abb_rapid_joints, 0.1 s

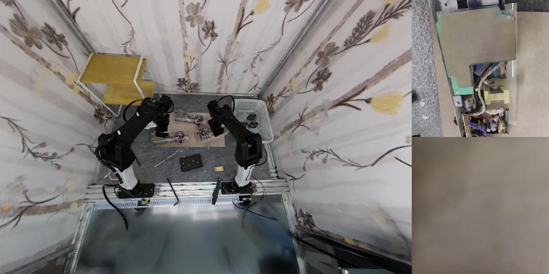R joints 21 114 94 -69 2 90, 360 -169 89, 3 -3 -100, -93 -37 -2, 67. L joints -24 114 104 -80 2 -118, 345 149 129, -1 1 -100, 100 5 -1, 95. Camera -5 -37 856, 38 -9 -92, -2 -100 8
T_ROB_R: MoveAbsJ [21.1,113.9,94.2,-68.9,2.0,89.6], vmax, fine, tool0;
T_ROB_R: g_MoveTo 66.6;
T_ROB_L: MoveAbsJ [-24.1,114.4,104.1,-80.3,1.7,-117.8], vmax, fine, tool0;
T_ROB_L: g_MoveTo 95.2;

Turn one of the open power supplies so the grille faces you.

T_ROB_R: MoveAbsJ [19.6,118.7,100.5,-68.4,2.1,62.5], vmax, fine, tool0;
T_ROB_R: g_MoveTo 25.4;
